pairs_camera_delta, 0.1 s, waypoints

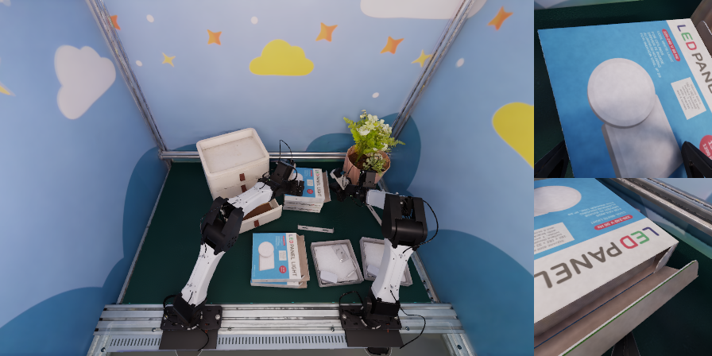R 300 40 1048, -65 -14 74, 64 -63 44, 0. L 120 36 1009, 48 1 88, 87 15 -48, 93. Camera 897, 1 -65 -76

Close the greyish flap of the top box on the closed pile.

R: position x=-20 y=-15 z=-14 rotation rx=+6.2 ry=-4.6 rz=-2.3 | L: position x=-2 y=+2 z=+11 rotation rx=-0.6 ry=-1.7 rz=-0.2 grip=+1
